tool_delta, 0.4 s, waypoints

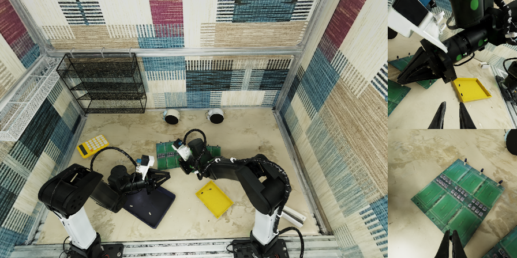R -66 820 488, -60 64 48, 63 0 78, 4. L -118 772 385, 96 7 28, 29 -38 -88, 17. Camera 884, 0 77 63, 100 1 0

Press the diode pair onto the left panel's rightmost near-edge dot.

R490498507499500500496 L500501496504501496494
